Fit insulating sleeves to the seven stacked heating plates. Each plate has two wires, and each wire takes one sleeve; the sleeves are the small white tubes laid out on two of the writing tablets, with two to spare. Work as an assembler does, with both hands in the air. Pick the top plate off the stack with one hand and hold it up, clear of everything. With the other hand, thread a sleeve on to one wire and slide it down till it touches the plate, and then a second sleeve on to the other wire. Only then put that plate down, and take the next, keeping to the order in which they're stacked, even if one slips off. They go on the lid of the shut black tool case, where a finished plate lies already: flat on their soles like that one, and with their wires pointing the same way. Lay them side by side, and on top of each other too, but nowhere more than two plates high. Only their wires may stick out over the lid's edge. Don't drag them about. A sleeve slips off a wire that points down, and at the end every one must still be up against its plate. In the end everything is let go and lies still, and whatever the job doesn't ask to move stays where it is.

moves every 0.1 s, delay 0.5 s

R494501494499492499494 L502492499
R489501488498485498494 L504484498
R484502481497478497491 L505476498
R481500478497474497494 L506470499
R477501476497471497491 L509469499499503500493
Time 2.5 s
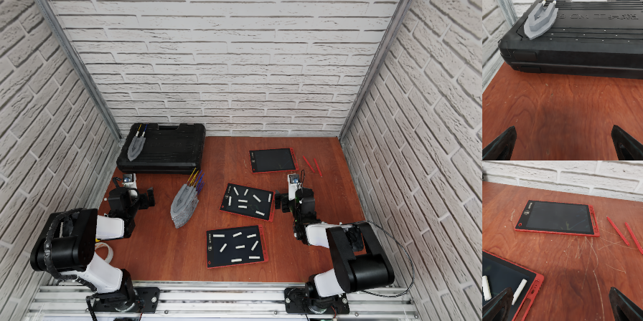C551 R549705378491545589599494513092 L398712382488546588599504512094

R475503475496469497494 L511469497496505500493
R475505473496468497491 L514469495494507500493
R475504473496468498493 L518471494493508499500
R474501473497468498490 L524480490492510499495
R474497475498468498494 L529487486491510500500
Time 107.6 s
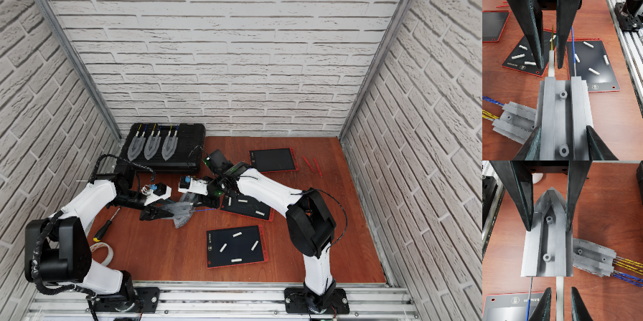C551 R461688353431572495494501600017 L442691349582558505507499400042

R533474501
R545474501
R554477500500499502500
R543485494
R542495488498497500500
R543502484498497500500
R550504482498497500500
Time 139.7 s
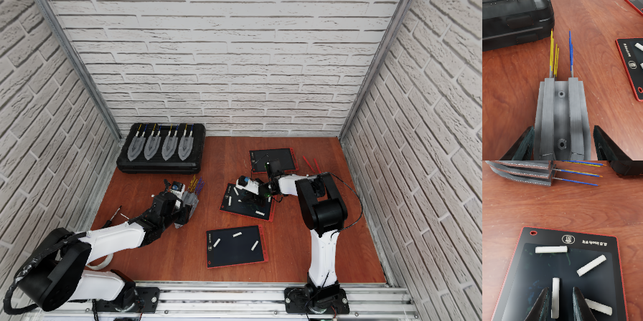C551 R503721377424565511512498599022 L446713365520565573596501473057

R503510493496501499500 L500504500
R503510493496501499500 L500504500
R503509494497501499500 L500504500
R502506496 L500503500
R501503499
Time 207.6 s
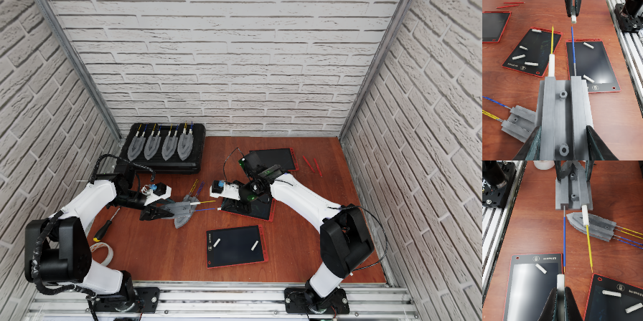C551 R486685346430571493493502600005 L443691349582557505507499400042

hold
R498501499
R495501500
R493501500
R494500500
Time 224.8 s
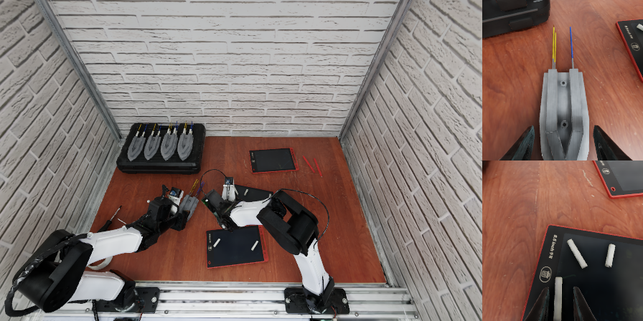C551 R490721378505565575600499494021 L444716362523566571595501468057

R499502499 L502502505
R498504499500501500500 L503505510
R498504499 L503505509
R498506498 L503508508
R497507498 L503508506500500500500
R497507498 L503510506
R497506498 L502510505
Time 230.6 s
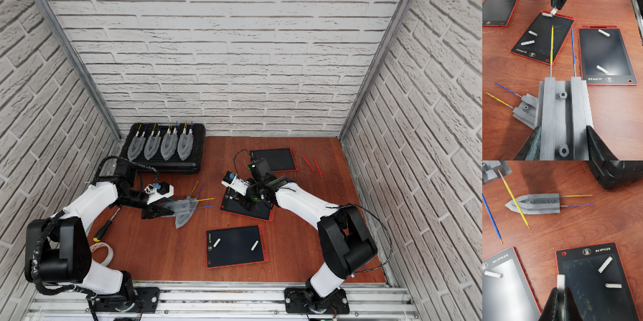C551 R495694362437574521531499595005 L441695351576564509511501401042

R489482485499486505496 L506488496498500493490
R488480489500488506496 L505491497498500495490
R487481490500491506496 L503495498
R485484490499493507496 L501497499
R485485491499494507496
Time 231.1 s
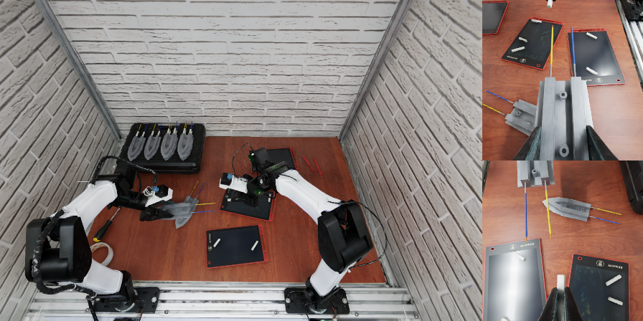C551 R494689356435576501503501600005 L442693349580560506507500400042

R484485493499495507496
R487483495500496507496
R489482496500497507496
R491482497500497507496
R492482497500498507496
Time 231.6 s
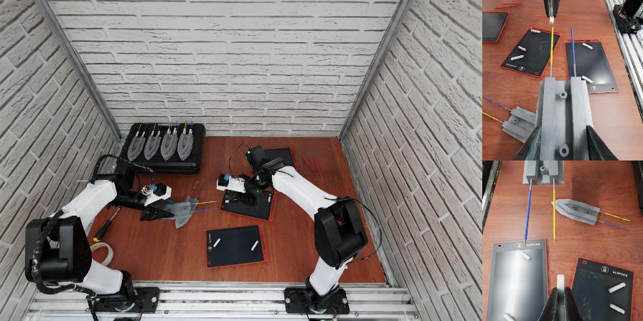C551 R491689355435576497497501600005 L443691348582557505507498400042

R492482497500497507496
R492483497500497507496
R493484497500498506496
R495489496500498504496
R498493496
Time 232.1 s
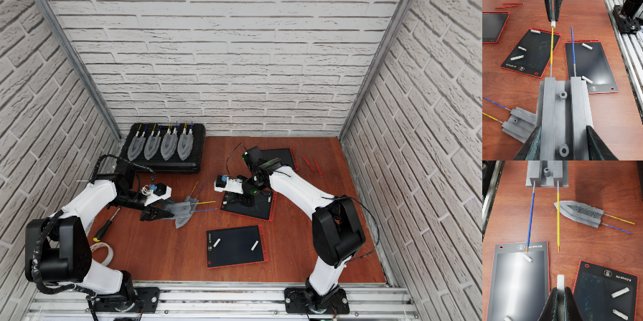C551 R490689355435576496496501600005 L443691348582557505507498400042

R499494498
R500495499
R501496500
R501497499
R501498500
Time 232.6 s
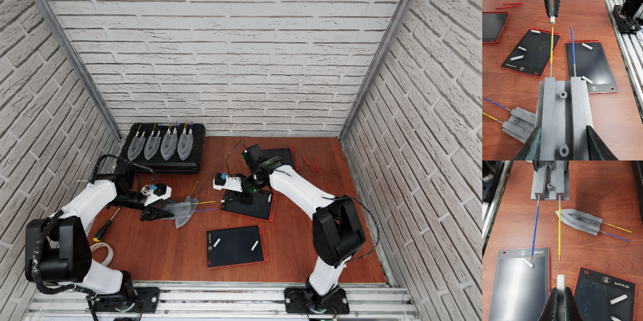C551 R488686354431572494494502600005 L443691348582557505507498400042

R501498500
hold
hold
hold
hold
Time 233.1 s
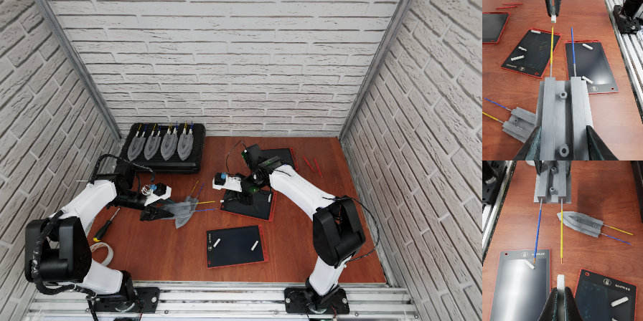C551 R488685354431572494493502600005 L443691348582557505507498400042

R498501501
R495502501
R493502501
R491502502
R494503504
R496503506
R498505507
R498505507
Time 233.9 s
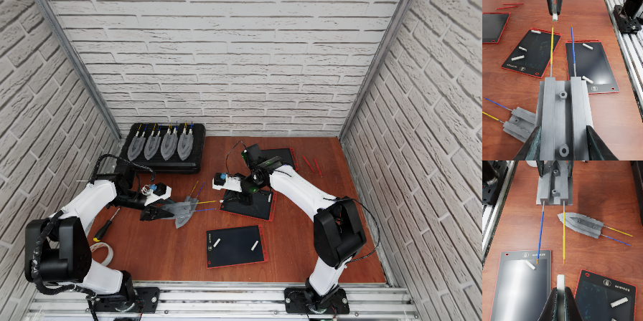C551 R487684353431572494492501600005 L443691348582557505507499400042

R499505507
R499505506
R499505506
R499506505
R500506503
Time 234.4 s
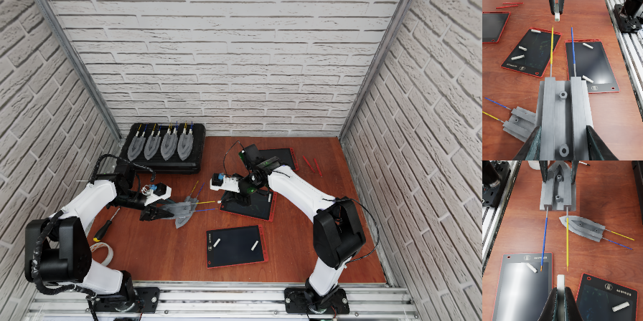C551 R486684352430571493492501600005 L443691348582557505507499400042

R500505502
R500503500
hold
hold
R498501499
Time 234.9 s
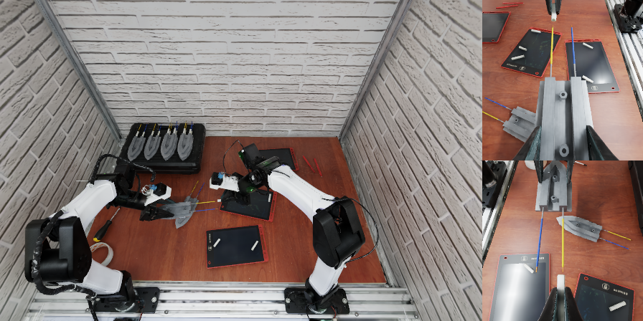C551 R485684354431572495493501600005 L443691348582557505507499400042

R495501499
R493502499
R494501499
R496499500
R498498501
R499498501
R499498501
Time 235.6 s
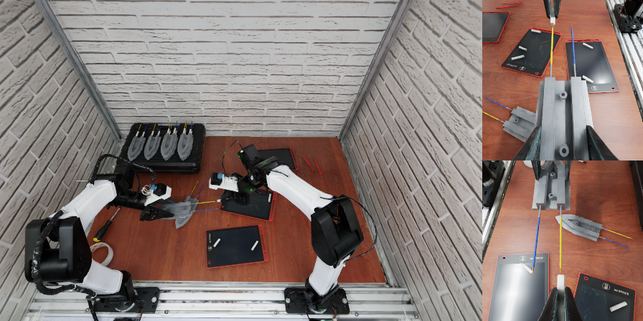C551 R484685354431572495494501600005 L443691348582557505507499400042

hold
hold
hold
hold
hold
R486502498
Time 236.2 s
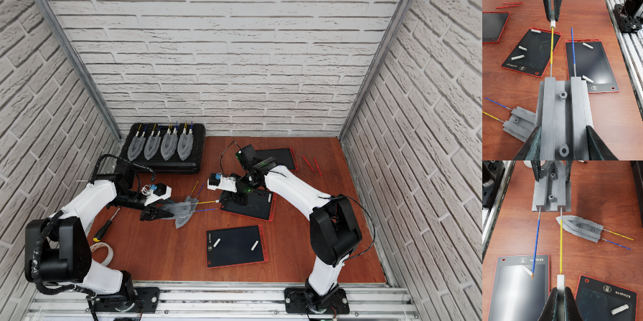C551 R484685354431572495494501600005 L443691348582557505507499400042

R473503497
R463504497
R463504498
R469502501
R477499501
R480499500
R483499500 L502499500
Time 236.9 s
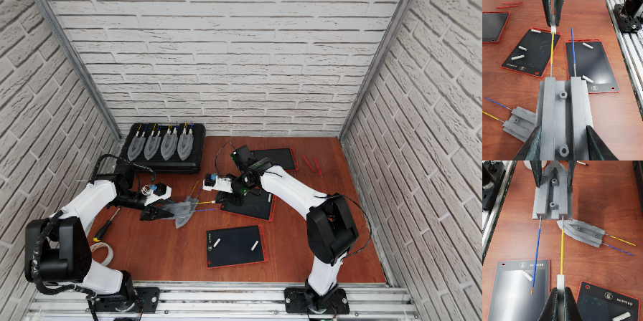C551 R475687353432573493492501600005 L443691348582557505507499400042

R484500500 L502499500
R486500500
R488500500
R489500500
R489500500
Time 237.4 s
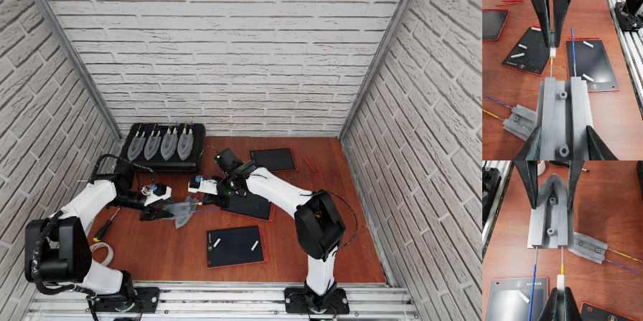C551 R467687353432573495493501600005 L442691348581558505507499400042

R489500499
R491500500
R494499500
R497499500
R498499500
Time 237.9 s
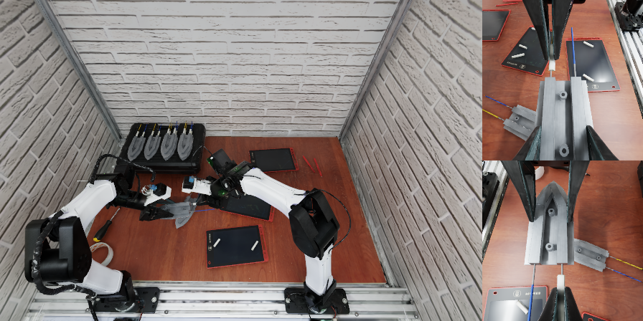C551 R463688352432573495493501600005 L442691349581558505507499400042

hold
hold
hold
R499500500500500501514
R499500500500500501513
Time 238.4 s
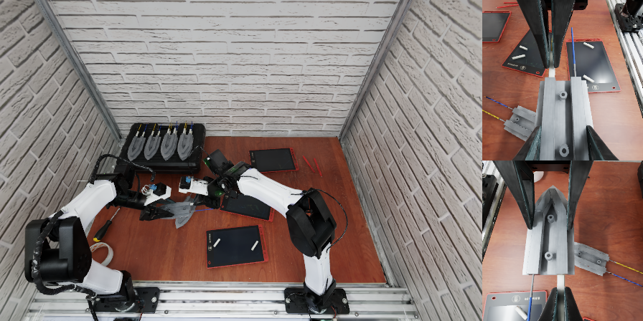C551 R461688352431573495494501600005 L443691349582557505507499400042

R499500500500500501510
hold
R501501499
R501502498
R511490499
R520479500
R534476501499505500500
R544471502501510501500
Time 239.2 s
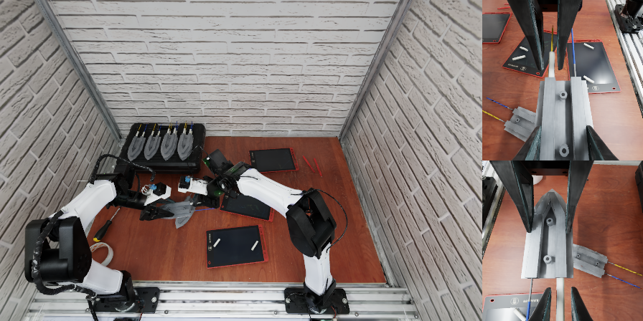C551 R460687353431572496494500600017 L443691349582557506507499400042

R541471502502511503500
R542479502502515502500
R543488505502519502500
R538494506501518500500
R538495515503520501500
R537496523505522502500
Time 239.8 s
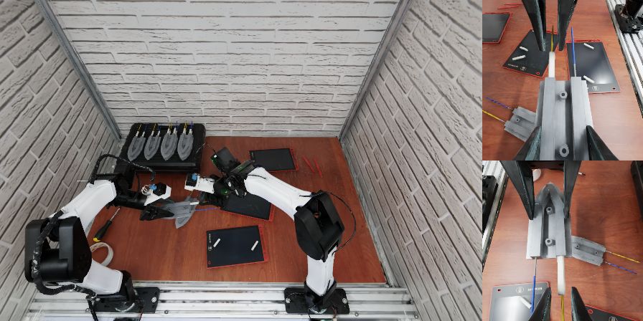C551 R471682352430572500502501600017 L443691349582557506507499400042

R533500521504520502500
R527506527504521502500
R519510533505522502500
R516510531505520502500
R513514534505522502500
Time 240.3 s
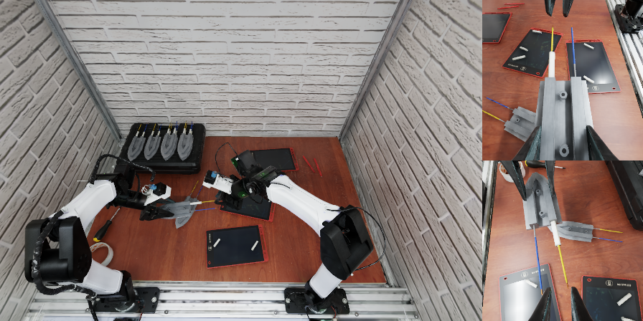C551 R483682353431572512520503598017 L443691349582557506507499400042

R510516539506523502500
R509516536505521502500
R509521538504522501500
R510522540505524502500
R510518536505522502500
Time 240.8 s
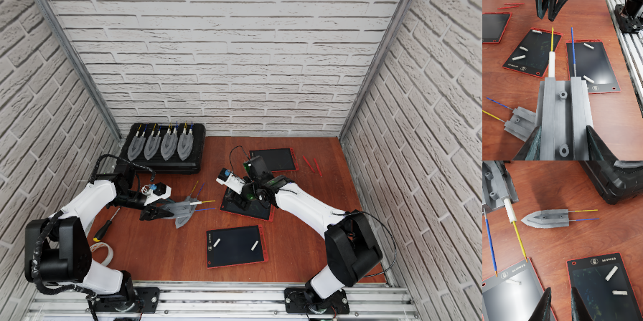C551 R490689361435571528542502591017 L443691349582557506507499400042

R511521537505523501505
R511520540506525502505
R509515536506522502500
R510519533505522502500
R510517531505522502500
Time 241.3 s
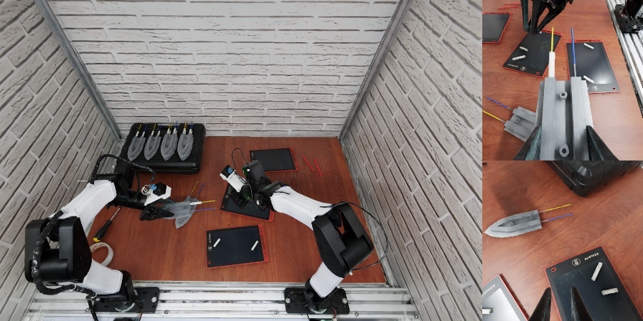C551 R491700371443570543562502579017 L443691349582557506507499400042

R510517530505521502500
R509511522505516501500
R506507517505514501500
R504505513506511501500
R504508511505510501500
